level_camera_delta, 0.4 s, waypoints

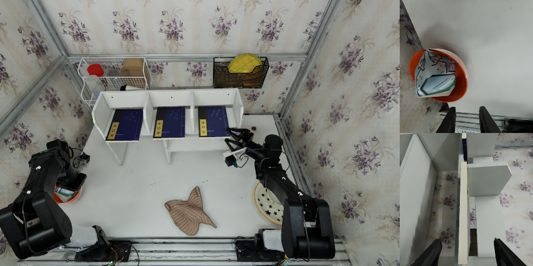R 116 607 505, -77 2 64, 0 -100 3, 59. L -515 750 348, -23 97 3, 95 23 -20, 25. Camera 864, 0 76 65, 100 0 0

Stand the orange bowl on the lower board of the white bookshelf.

R556517451488510497501 L488551506503500501501
